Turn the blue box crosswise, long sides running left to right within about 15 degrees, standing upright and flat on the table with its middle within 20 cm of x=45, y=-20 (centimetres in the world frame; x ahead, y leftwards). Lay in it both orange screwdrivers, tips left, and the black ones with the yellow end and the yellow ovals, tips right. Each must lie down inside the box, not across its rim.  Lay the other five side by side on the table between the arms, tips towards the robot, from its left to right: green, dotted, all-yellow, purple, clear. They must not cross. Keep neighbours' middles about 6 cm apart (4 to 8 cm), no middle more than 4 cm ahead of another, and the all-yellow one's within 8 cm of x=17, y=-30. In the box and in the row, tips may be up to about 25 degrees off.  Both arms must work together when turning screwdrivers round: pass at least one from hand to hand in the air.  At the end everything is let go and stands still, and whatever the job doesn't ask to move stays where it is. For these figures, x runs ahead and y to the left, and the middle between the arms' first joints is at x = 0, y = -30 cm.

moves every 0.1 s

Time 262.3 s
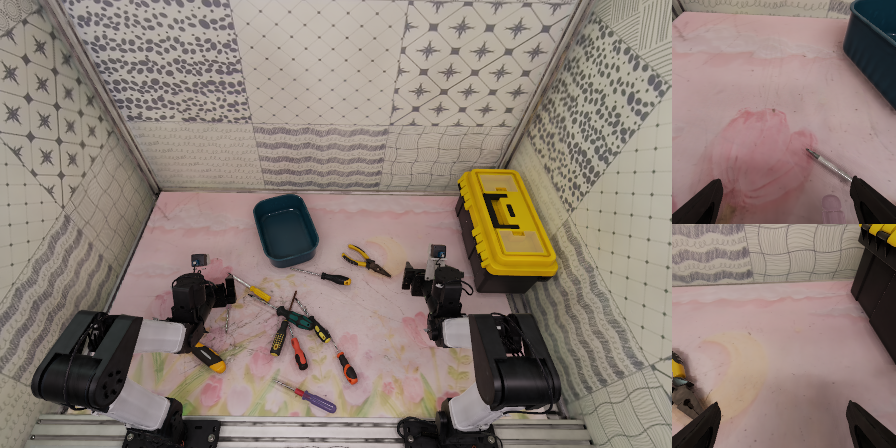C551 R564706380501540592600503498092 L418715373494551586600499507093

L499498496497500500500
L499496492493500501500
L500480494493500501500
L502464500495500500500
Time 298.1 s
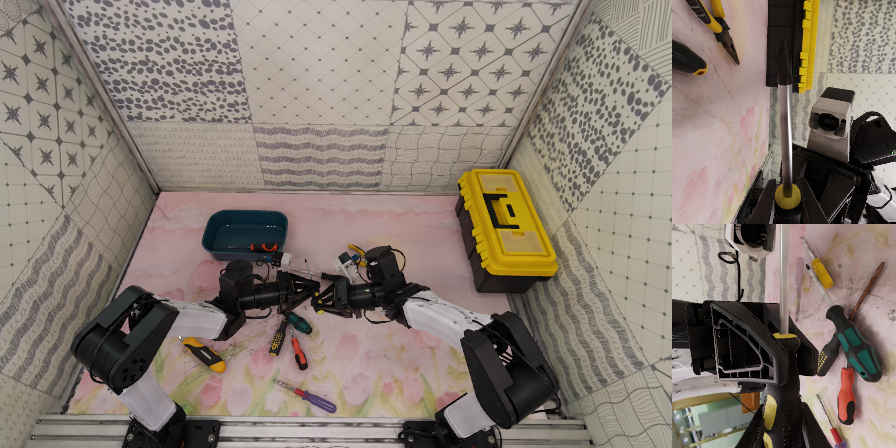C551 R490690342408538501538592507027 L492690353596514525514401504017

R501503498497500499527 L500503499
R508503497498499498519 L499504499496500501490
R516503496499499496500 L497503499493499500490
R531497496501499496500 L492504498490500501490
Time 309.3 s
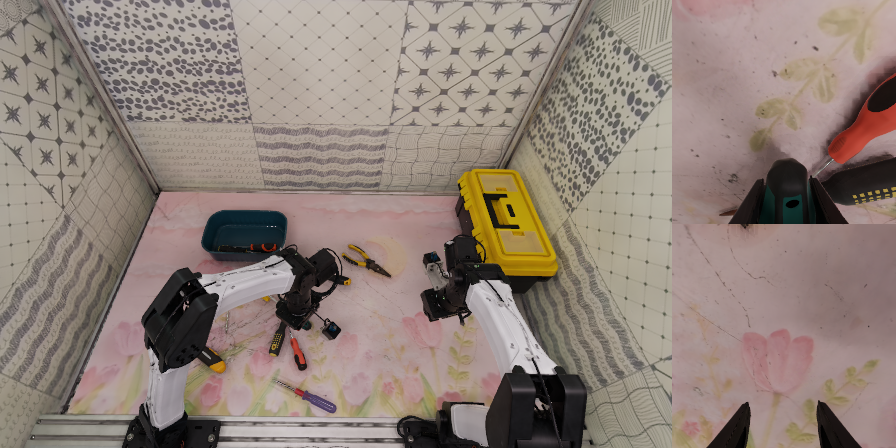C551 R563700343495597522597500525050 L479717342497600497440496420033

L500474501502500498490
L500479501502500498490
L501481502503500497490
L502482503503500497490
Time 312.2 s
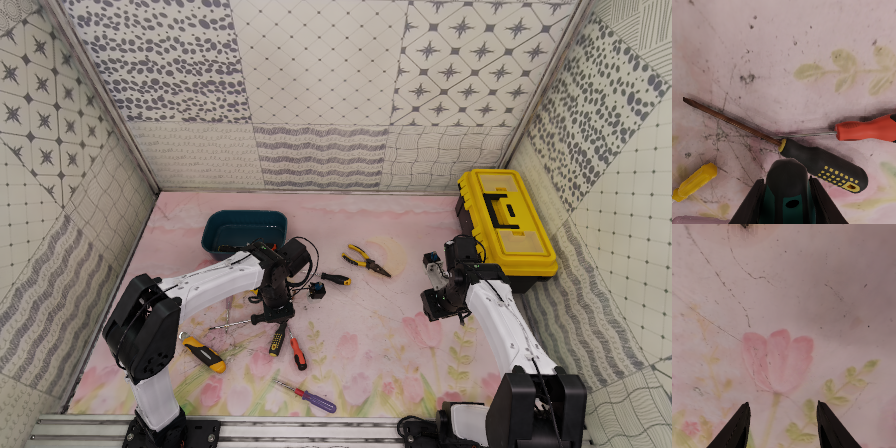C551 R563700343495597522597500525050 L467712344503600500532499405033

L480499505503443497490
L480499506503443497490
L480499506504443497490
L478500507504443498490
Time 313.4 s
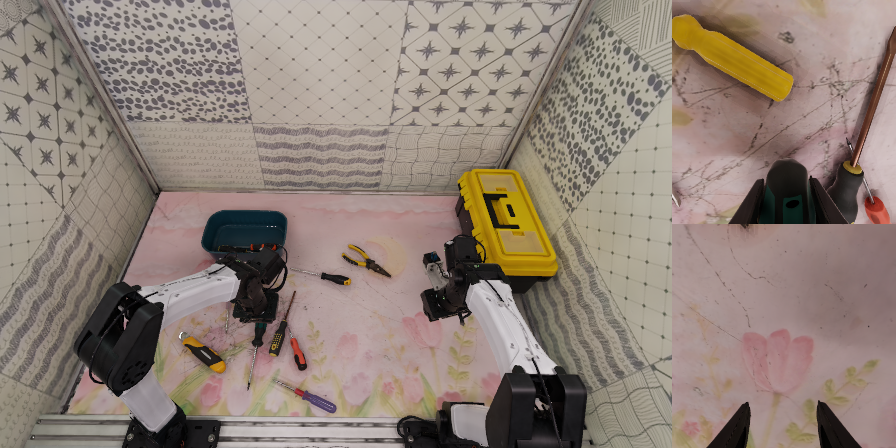C551 R563700343495597522597500525050 L455720345503600508600497494033

L492521503502495504490
L493514504502496504490
L494509505502497503490
L493507503501498503490
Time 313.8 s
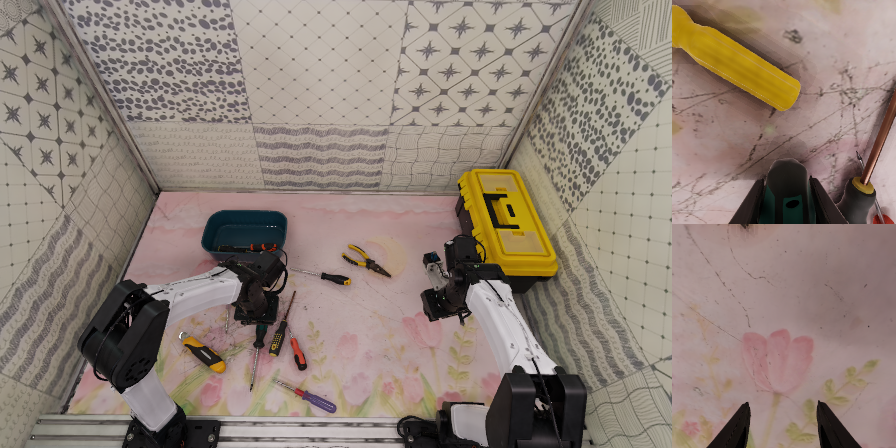C551 R563700343495597522597500525050 L455722345503600509600497496033

L492507502501498504490
L492508501500498504490
L492508501500498504490
L492507500500498504530
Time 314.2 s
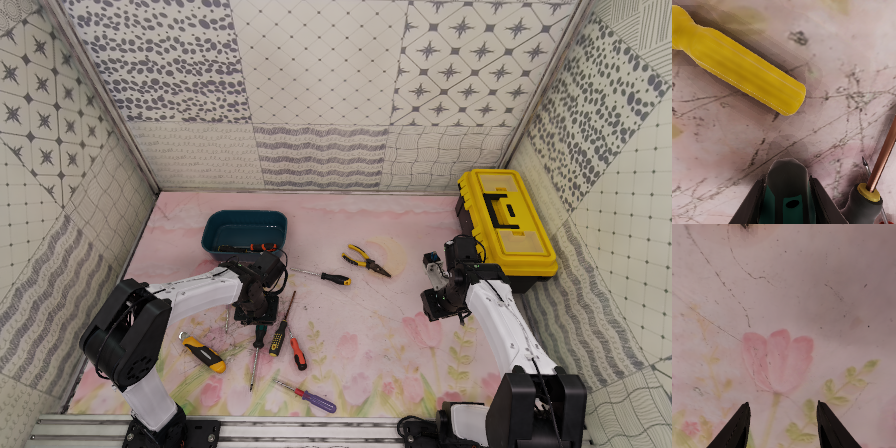C551 R563700343495597522597500525050 L454724346502600509600498497037

L494504500500498503530
L497501501501499502522
hold
hold
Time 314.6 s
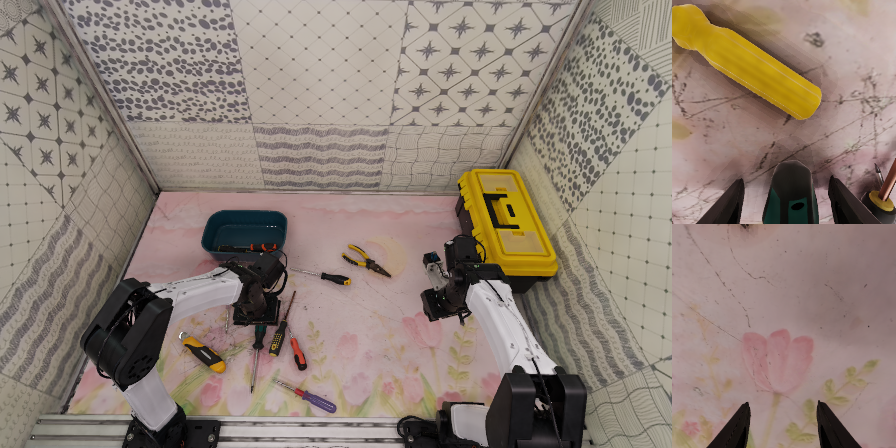C551 R563700343495597522597500525050 L453724346500600509600500498062

hold
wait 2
L497493494497500501500
L495485490495500502500
L497468494497500501500
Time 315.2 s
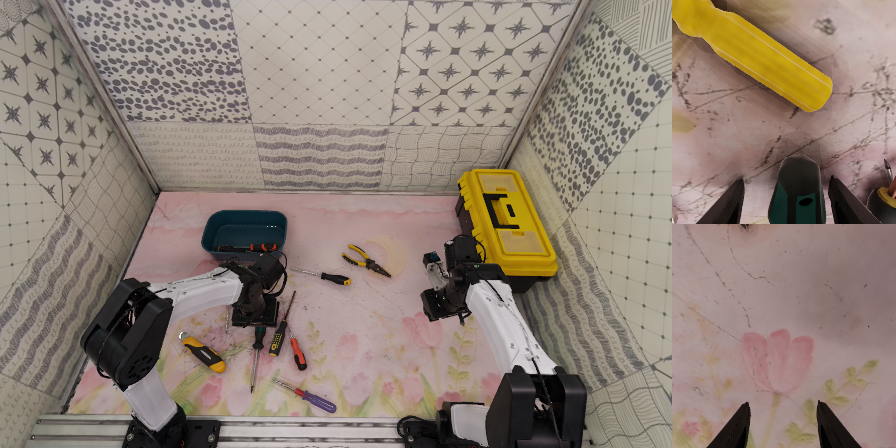C551 R563700343495597522597500525050 L452724344497600506600503498062

L502451502501500499500
L500445514506499496500
L493448519508499496500
L473463525509497497494
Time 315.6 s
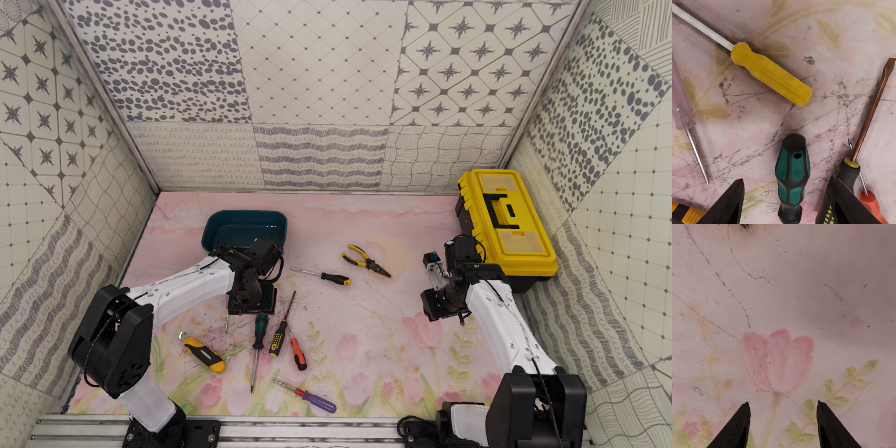C551 R563700343495597522597500525050 L451712349500599511600500501061

L458474532510496499494
L449483535510496500492
L449487536511497501495
L462490529510500501500
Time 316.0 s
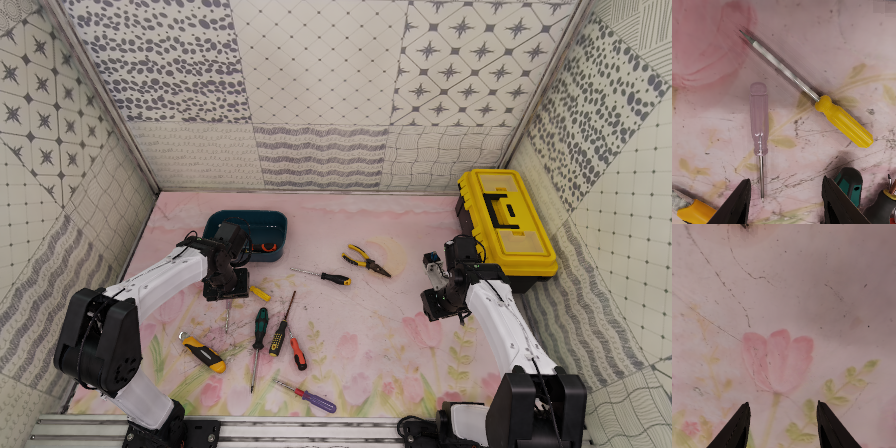C551 R563700343495597522597500525050 L434709358497599516599501512052

L473492522509503501500
L488492513506505500500
L497493507505505500500
L501492505504504499500
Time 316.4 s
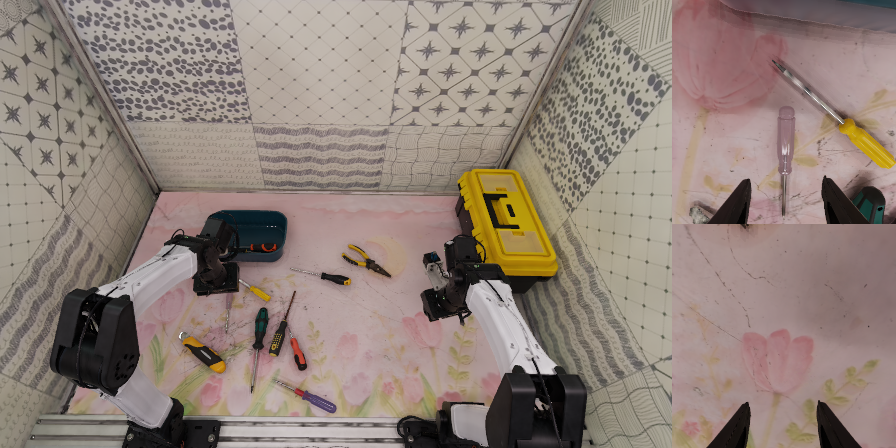C551 R563700343495597522597500525050 L429709362497598520599501512052

L502492504504503499500
L502492504503503499500
L502492504503503499500
L502492503503502499500
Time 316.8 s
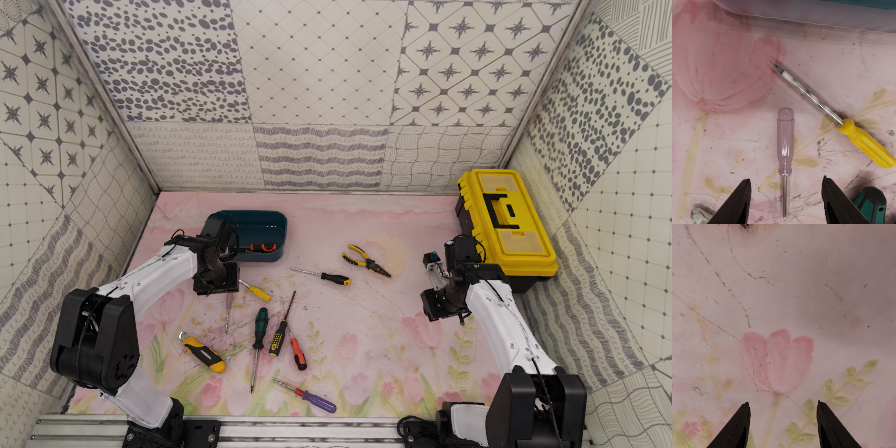C551 R563700343495597522597500525050 L429709362497598520599501510052

L502492503503501499500
L501494503
L501497502
hold
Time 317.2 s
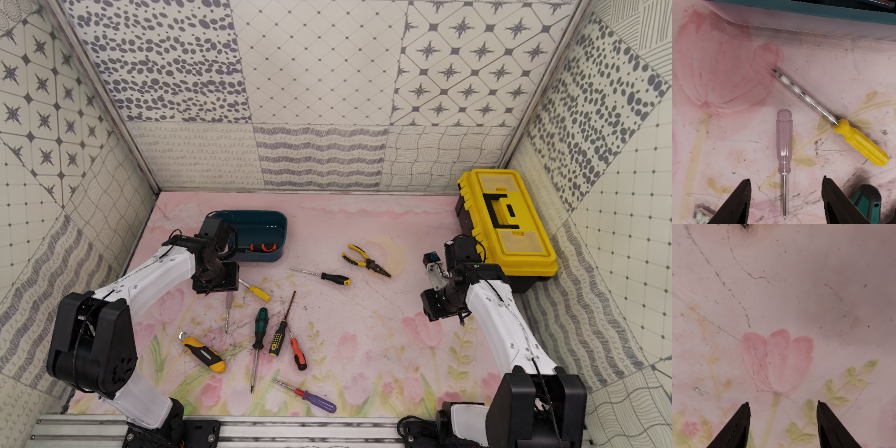C551 R563700343495597522597500525050 L429708363497597522600501509052

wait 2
L501505506502500499500
L502510512505500498500
L500525510503500499500
L498541504
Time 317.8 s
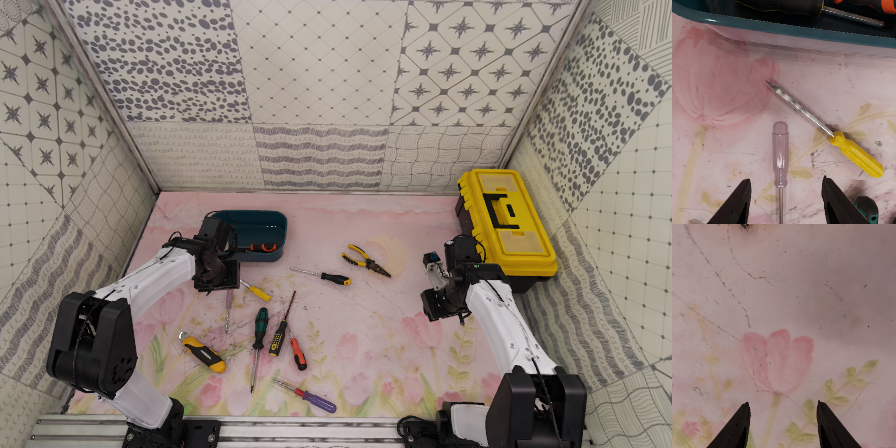C551 R563700343495597522597500525050 L429710365499596527600499509052

L497548498497500500500
L498549496496500501500
L499536498497500500500
L500525499
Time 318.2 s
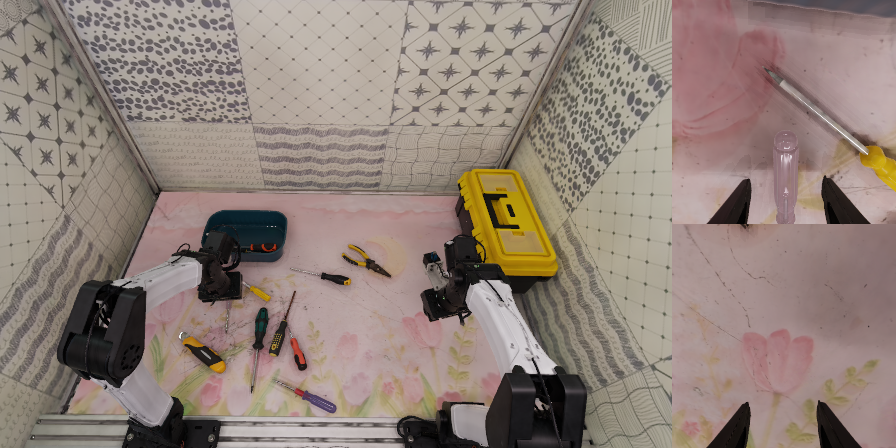C551 R563700343495597522597500525050 L429721364498597524600499510052

L500516499
L499513498
L499513496497500501500
L498512495496500501500
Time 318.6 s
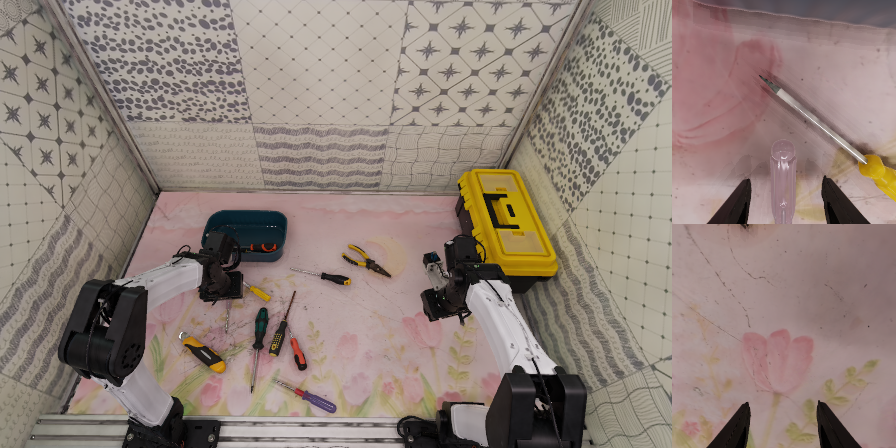C551 R563700343495597522597500525050 L429722365499596526600498510052

L498513493496500501488
L499513493496500501488
L498511492495500501460
L499507493496500501466
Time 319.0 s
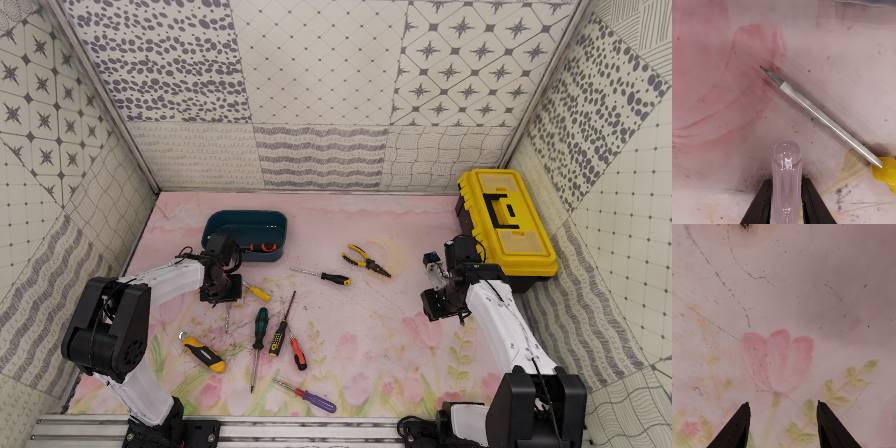C551 R563700343495597522597500525050 L428724364498597524600500510023

L499500492496500501484
L498495490495500501491
L498482489494501501491
L499470490495500501491
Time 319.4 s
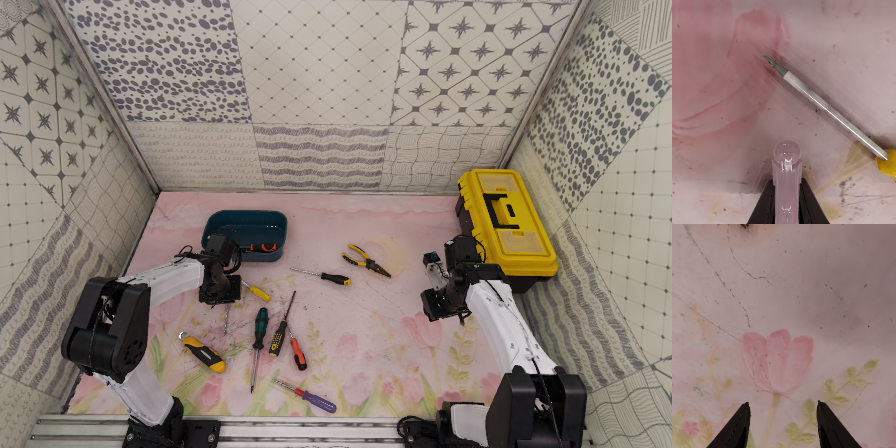C551 R563700343495597522597500525050 L428724362497598520600501509017

L499455494
L500444499
L501443501502500499490
L501447500502500500490
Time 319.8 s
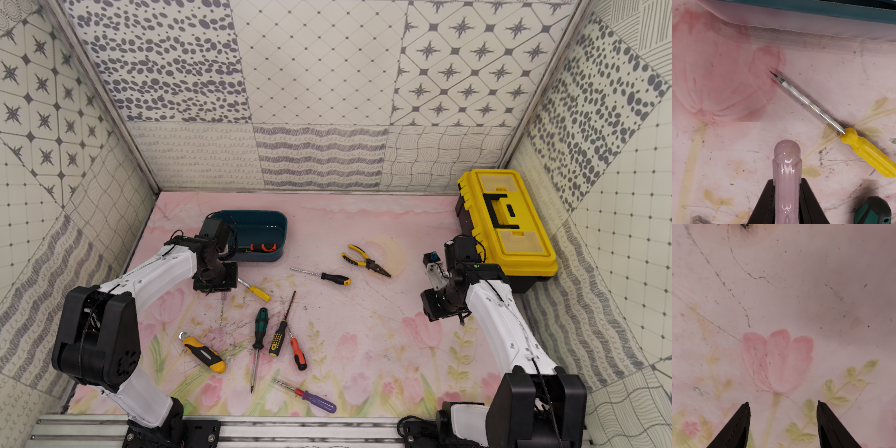C551 R563700343495597522597500525050 L428711364498598521600500509017

L501460497
L501468497500500500490
L500479496
L500485496
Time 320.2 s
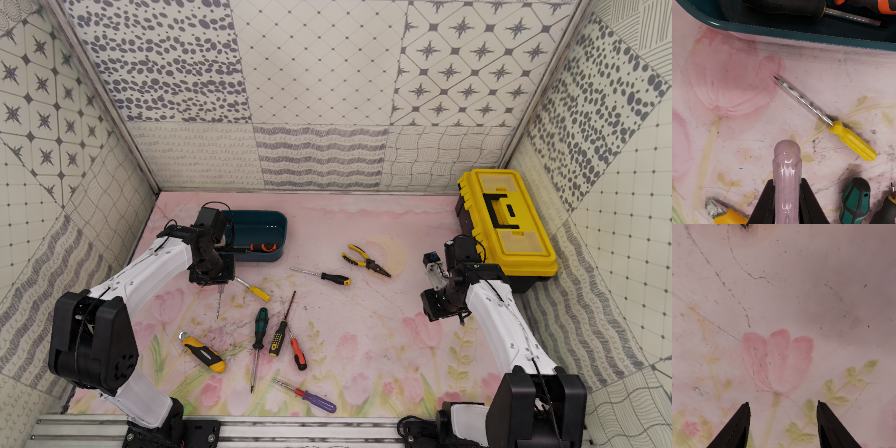C551 R563700343495597522597500525050 L428703364498598521600500509017

L501488497
L502488499
L502487500
L501488501
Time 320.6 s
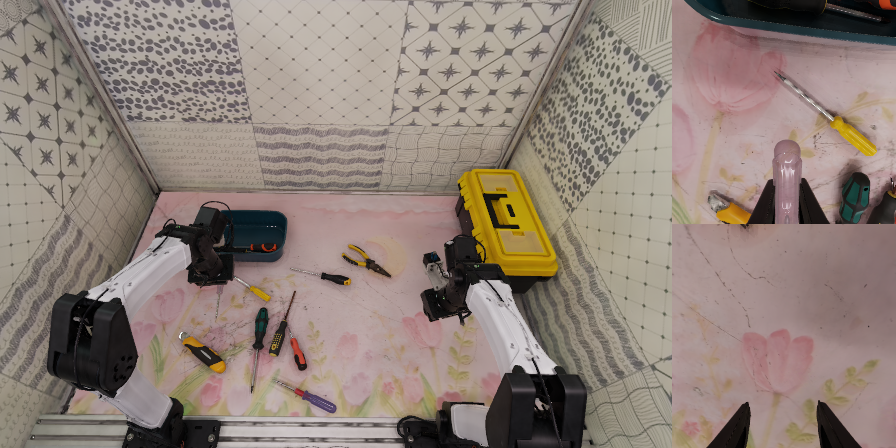C551 R563700343495597522597500525050 L428701364498598521600500509017

L500492501
L500497500
hold
hold
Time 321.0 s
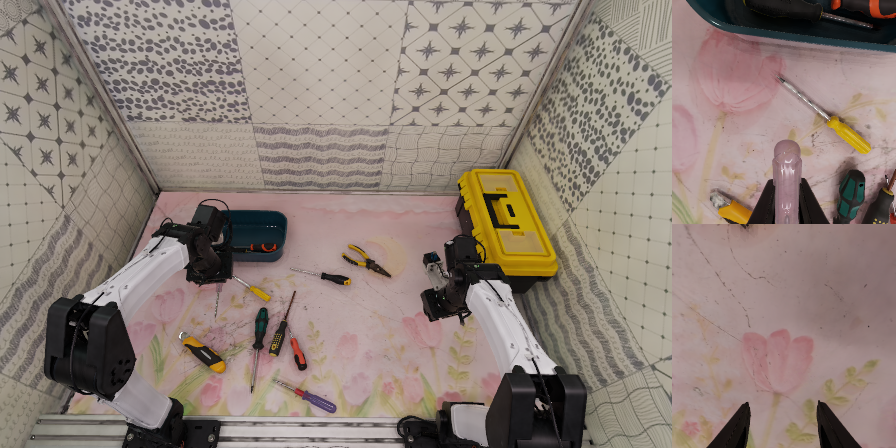C551 R563700343495597522597500525050 L428699364498597523600500509017

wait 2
L508502498
L517502495
L536503488500501500490
L550504483
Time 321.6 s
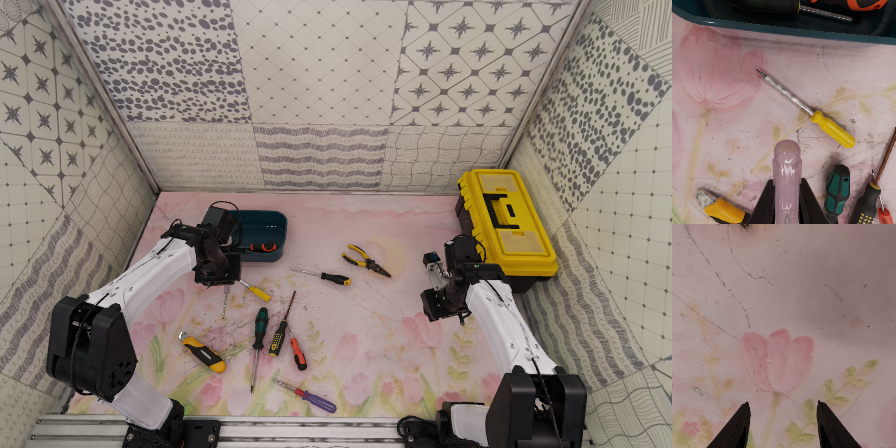C551 R563700343495597522597500525050 L433699363499597523600499507017

L560506479499500501490
L563508477499499502490
L563511478499497502490
L563514480499496503490
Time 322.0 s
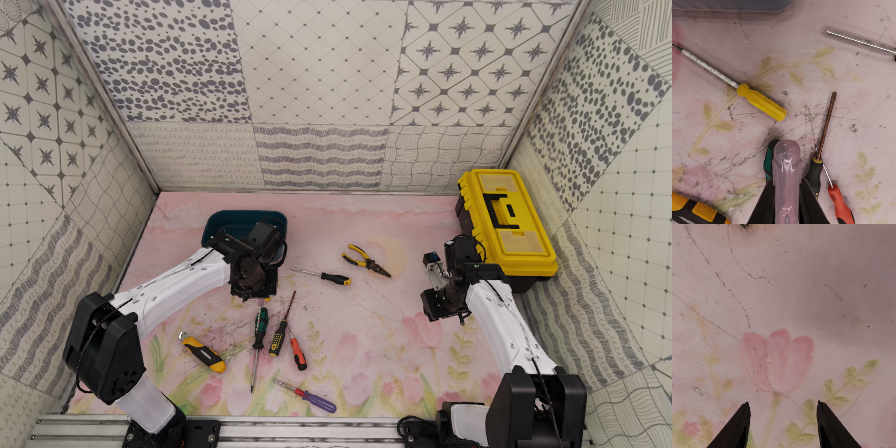C551 R563700343495597522597500525050 L459700353502597523600498500017

L561517481499496503490
L561517481499496504490
L560518481500496504490
L561519481500496504490
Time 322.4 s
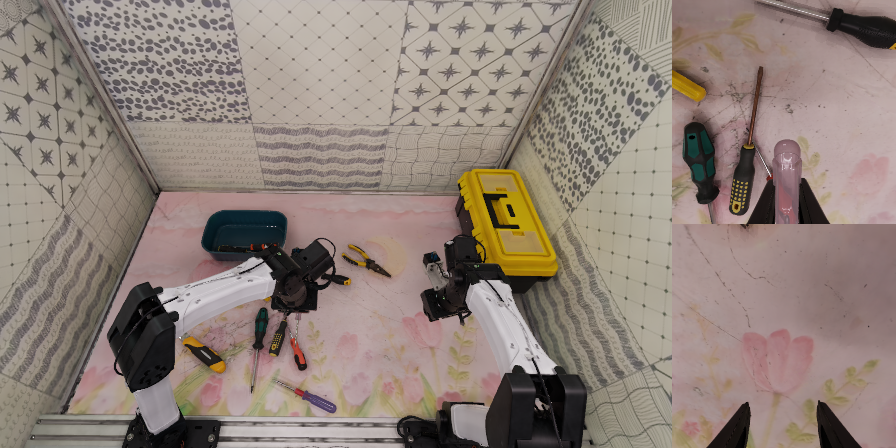C551 R563700343495597522597500525050 L483703346503598522600498497017

L560522480500496504490
L559524481500496504490
L557526484501497503490
L555526486502497502490
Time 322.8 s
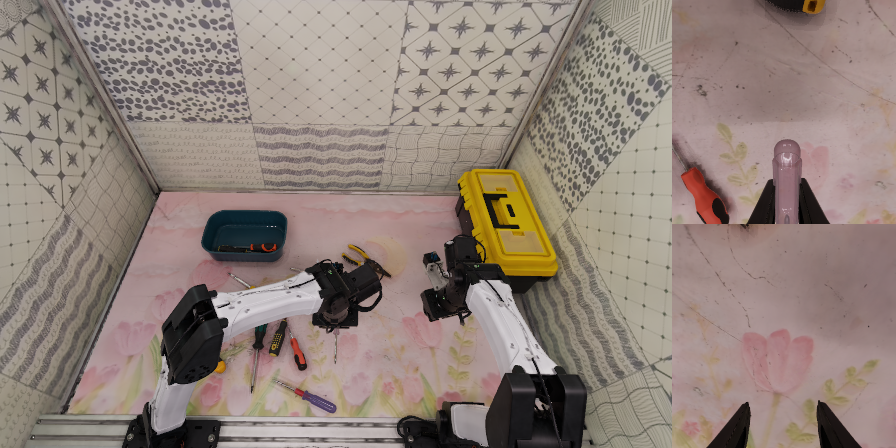C551 R563700343495597522597500525050 L505708339505597522600496496017

L538531491502497503490
L524535496502497503490
L505540499501497505490
L497541501501497505490
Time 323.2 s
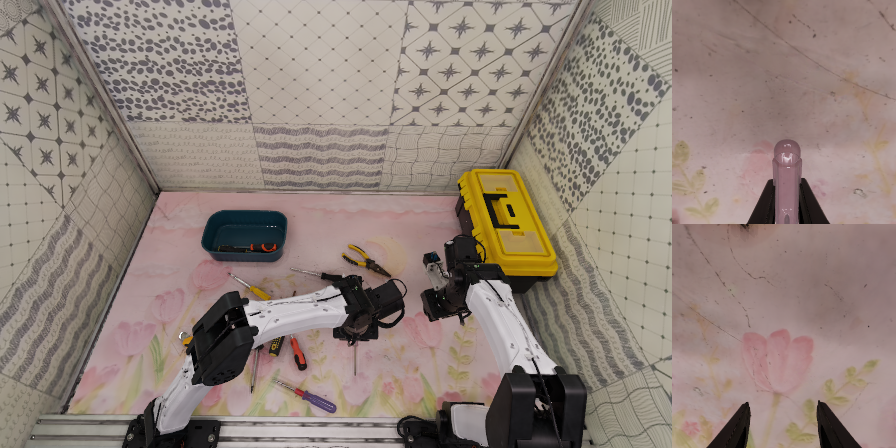C551 R563700343495597522597500525050 L515715335505597522600496497017

L494536502501498505490
L491533501500499506490
L492526502500499506490
L492521502501499506490
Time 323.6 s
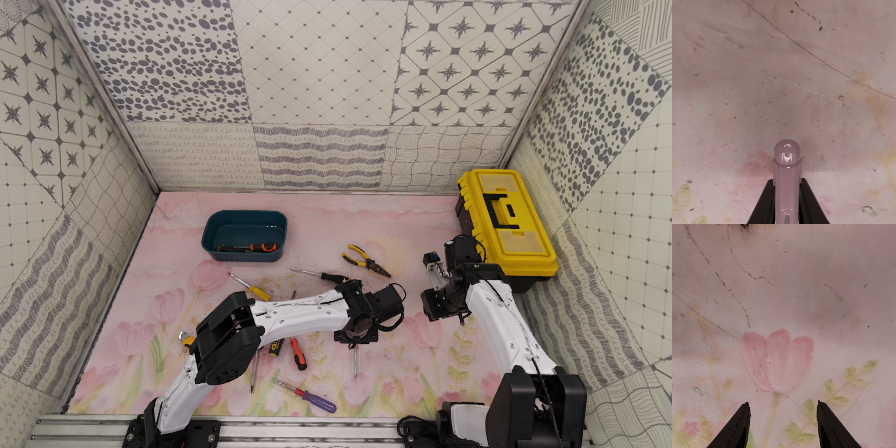C551 R563700343495597522597500525050 L515719336504597522600496497017

L491520501501499506490
L491519501501499506490
L490519501500499506490
L490520501500499506490
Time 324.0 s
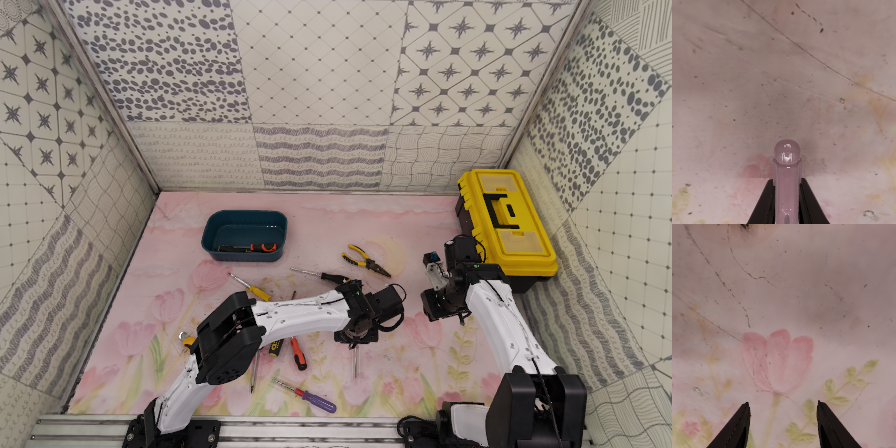C551 R563700343495597522597500525050 L515721336503597523600497498017

L491517500500500505532
L494511500500500504532
L497503501500500501523
hold
